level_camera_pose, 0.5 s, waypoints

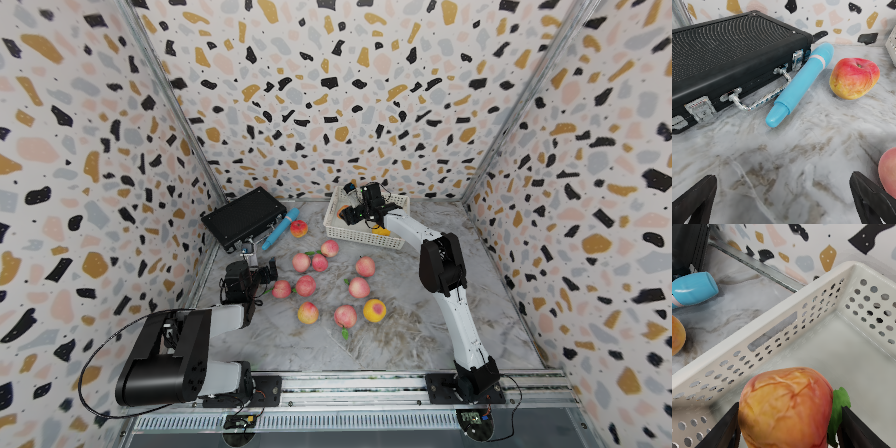R 58 695 648, -51 63 58, 77 4 63, 65. L -255 709 420, -3 42 91, 100 -5 6, 94. Camera 790, 1 77 64, 100 -2 0
R515674412449563558577504563065 L436677355497542591600495506094

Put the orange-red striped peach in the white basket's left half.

R514688422450560563580504559040
